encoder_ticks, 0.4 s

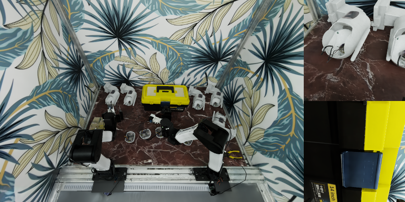R joints 52 110 45 53 54 -80, 376 -42 132, 99 -3 -14, 14 0 99, 79. L joints 1 88 22 45 -10 -1, 389 339 96, 91 18 -36, 18 -98 -3, 90. Camera -125 58 884, 62 0 -79, 0 -100 0
2638,3296,2558,2649,2658,1137,79,2055,3051,2298,2565,1935,2032,90

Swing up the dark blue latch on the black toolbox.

2598,3358,2593,2733,2617,1090,78,2055,3051,2298,2565,1935,2032,90
